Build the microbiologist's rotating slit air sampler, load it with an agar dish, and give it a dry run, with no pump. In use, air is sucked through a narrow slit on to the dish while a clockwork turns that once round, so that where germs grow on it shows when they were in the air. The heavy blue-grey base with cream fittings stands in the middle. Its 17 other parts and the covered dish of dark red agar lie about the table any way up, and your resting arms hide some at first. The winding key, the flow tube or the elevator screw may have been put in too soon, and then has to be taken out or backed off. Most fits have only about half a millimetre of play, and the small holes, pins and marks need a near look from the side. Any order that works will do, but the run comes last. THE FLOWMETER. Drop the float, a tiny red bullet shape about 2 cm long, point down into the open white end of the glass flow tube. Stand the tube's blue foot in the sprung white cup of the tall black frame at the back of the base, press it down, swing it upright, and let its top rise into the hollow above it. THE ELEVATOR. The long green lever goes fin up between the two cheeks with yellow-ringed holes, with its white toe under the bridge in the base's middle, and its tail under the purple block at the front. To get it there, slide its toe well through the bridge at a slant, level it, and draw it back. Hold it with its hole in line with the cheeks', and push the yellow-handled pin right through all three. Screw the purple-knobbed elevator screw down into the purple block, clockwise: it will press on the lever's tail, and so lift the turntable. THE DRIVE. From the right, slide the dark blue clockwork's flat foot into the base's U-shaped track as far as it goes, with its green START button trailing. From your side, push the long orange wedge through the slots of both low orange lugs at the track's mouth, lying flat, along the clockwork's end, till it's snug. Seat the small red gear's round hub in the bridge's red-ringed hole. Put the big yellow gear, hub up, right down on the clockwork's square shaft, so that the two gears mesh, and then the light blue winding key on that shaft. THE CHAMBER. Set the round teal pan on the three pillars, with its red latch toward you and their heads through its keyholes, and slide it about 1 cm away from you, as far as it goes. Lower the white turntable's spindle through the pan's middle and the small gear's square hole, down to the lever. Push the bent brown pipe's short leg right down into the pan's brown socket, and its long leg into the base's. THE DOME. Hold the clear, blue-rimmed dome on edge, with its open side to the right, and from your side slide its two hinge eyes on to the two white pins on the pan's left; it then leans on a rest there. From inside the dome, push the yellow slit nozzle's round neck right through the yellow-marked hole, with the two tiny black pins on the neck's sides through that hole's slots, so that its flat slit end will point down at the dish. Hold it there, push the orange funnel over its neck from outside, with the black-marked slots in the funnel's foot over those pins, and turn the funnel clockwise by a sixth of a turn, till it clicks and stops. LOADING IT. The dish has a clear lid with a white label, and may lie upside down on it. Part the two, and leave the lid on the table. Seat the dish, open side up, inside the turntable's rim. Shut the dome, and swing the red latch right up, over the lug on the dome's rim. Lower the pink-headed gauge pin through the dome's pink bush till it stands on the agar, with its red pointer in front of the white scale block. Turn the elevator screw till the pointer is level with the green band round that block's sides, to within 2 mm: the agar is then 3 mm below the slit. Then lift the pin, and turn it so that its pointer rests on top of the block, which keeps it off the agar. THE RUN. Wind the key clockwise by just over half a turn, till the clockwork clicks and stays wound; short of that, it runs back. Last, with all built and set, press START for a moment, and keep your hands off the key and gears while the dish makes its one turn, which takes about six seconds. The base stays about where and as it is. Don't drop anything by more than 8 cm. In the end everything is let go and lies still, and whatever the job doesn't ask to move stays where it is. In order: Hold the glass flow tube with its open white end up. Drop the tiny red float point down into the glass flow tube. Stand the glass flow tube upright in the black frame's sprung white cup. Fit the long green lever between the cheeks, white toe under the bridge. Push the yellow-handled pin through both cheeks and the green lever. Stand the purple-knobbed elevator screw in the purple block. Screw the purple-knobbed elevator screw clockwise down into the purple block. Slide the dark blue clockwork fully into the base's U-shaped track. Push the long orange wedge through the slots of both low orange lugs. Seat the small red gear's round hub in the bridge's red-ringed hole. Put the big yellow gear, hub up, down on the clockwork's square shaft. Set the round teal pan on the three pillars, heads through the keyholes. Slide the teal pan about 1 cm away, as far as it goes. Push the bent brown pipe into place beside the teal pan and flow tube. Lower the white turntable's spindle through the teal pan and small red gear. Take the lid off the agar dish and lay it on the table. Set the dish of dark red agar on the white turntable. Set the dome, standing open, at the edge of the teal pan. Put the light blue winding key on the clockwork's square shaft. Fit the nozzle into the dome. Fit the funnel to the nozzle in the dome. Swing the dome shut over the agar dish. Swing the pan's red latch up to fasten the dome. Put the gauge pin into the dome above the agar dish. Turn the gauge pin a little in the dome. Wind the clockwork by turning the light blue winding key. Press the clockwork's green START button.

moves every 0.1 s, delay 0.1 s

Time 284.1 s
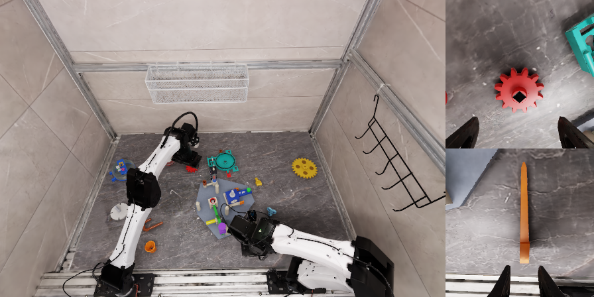C550 R528712300500599514600500505031 L459713396506599511592498461082

L504498509505498499500
L504498509505499499500
L503496507504499500500
L503496505503499500500
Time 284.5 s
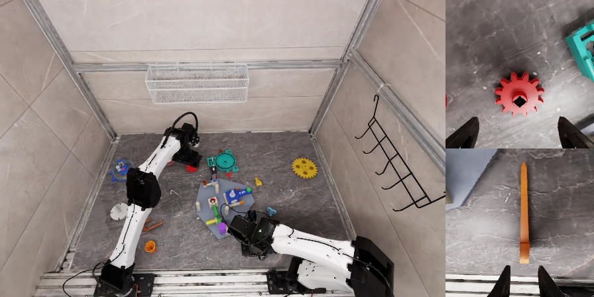C550 R528712300500599514600500505031 L460714397507599513592499462082

L502496503
L501496502
L500496502
L499497502
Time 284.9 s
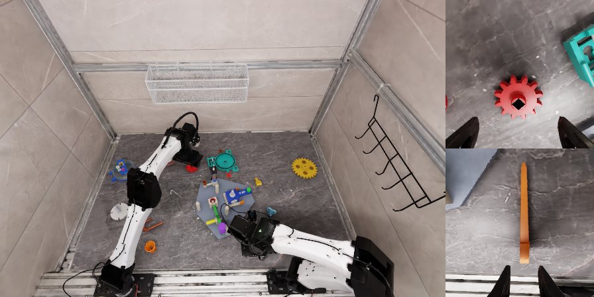C550 R528712300500599514600500505031 L460714398506599515593499463082

L500497501
L500498501
hold
hold
hold
